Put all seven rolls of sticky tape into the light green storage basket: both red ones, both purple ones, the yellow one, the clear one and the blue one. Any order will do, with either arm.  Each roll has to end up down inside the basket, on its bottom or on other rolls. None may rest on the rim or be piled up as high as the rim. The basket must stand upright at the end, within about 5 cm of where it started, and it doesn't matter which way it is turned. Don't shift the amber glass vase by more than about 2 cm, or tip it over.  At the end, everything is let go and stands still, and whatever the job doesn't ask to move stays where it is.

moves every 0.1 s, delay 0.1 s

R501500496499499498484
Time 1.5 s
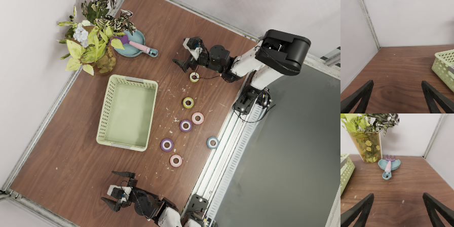C581 R507714352415526547547496588097 L438711210405518527529512595097

R501500491498498495484
R503500480496496489490
R505501472495495484500
R508506462492494475500
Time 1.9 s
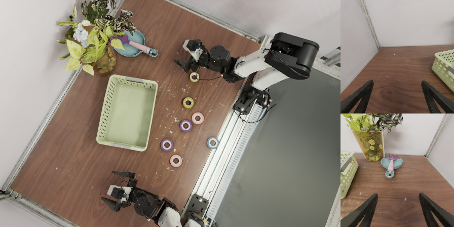C581 R508711346414530542543495590080 L438711210405518527529512595097

R512515455490493467500
R518524449488493459500
R525531448486493455500
R531534448487494452500
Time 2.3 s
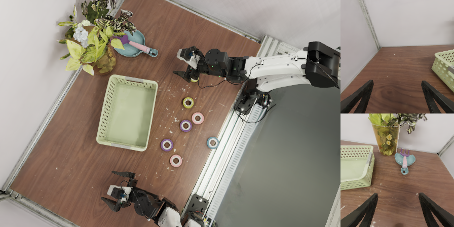C581 R506708329420553528529493596080 L438711210405518527529512595097

R534532448488495453500
R535530448489495454500
R536528450489495455500
R535526456490496459500
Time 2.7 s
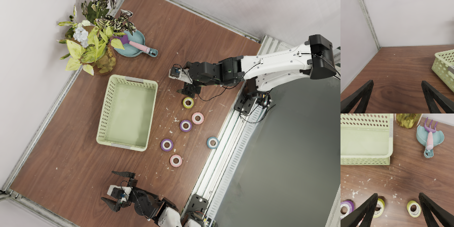C581 R510713311446583513515494599080 L438711210405518527529512595097

R533524458491496463500
R530525466492497470500
R526525473493497475500
R521521484495499482500
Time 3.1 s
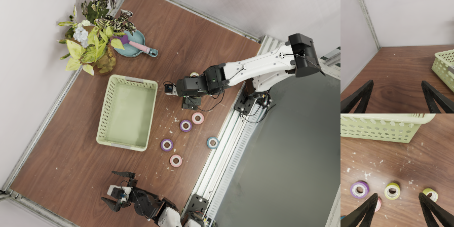C581 R515721299473596504507498600080 L438711210405518527529512595097

R514516490497500488500
R509508495498501493500
R506503497498501496500
R506501498499501497500
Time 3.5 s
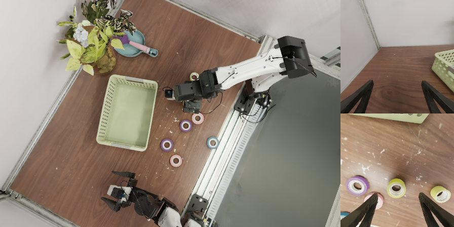C581 R517725298480598503506499600080 L438711210405518527529512595097

R506500499499501497500
R505500499499501497500
R505500499499501497500
R505500499500501497500
R504500500
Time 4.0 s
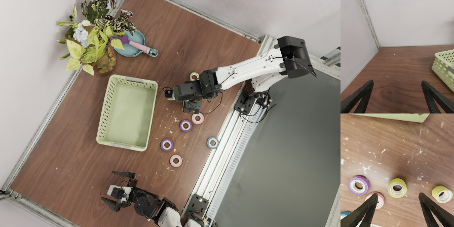C581 R518725297481598502507500600080 L438711210405518527529512595097

R502500500
hold
hold
hold
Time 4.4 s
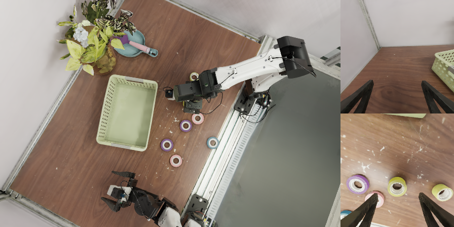C581 R518725297482598502508499600080 L438711210405518527529512595097

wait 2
R500508500 L502500501499500499487
R501517499 L505500502499501498487
R502524499 L510500503498502495493
R505529499 L515499505497502494500
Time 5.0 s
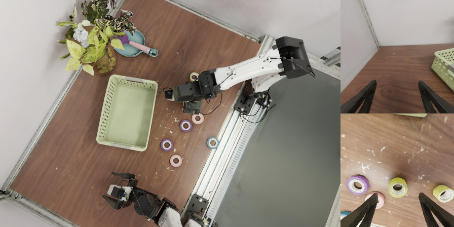C581 R519728297483599502507499600080 L439711211406520528530512594085

R503525499 L523502507494503489500
R501519499 L528509506492503485500
R499514499499500502460 L534513506489503480500
R500512500499500502460 L537517506487503477500
